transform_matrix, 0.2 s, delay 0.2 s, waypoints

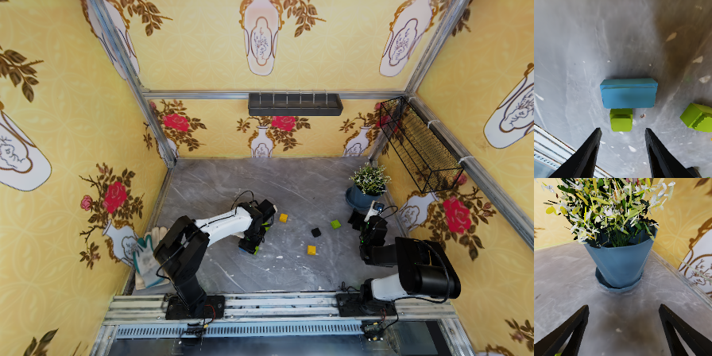R 332 -384 77, 88 -31 -36, -35 -93 -6, 92. L 211 104 46, -1 0 -100, 89 -46 -1, 57. Camera -133 58 885, 64 -1 -77, -2 -100 0
right matrix: 0.314 -0.355 0.881 0.332 -0.184 -0.933 -0.310 -0.384 0.931 -0.065 -0.358 0.077; gripper: 0.092
left matrix: 0.464 0.886 -0.010 0.211 0.886 -0.464 -0.003 0.104 -0.008 -0.008 -1.000 0.046; gripper: 0.057

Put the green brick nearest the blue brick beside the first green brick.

right matrix: 0.313 -0.355 0.881 0.332 -0.184 -0.933 -0.310 -0.384 0.932 -0.065 -0.358 0.077
left matrix: 0.463 0.886 -0.011 0.209 0.886 -0.463 0.001 0.104 -0.004 -0.010 -1.000 0.036; gripper: 0.058
